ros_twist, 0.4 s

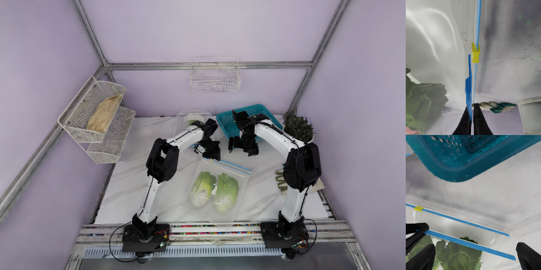R 340 -141 134, 6 10 -99, -16 -98 -11, 93. L 338 -31 81, -17 -48 -86, 91 -42 5, 3. Camera -162 52 874, 65 0 -76, -1 -100 -1

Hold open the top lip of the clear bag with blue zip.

right_twist: {linear: {x: 0.005, y: 0.000, z: 0.005}, angular: {x: -0.04, y: 0.09, z: -0.18}}
right_gripper: {position: 0.094}
left_twist: {linear: {x: -0.034, y: 0.016, z: 0.111}, angular: {x: -0.06, y: -0.12, z: 0.00}}
left_gripper: {position: 0.000}
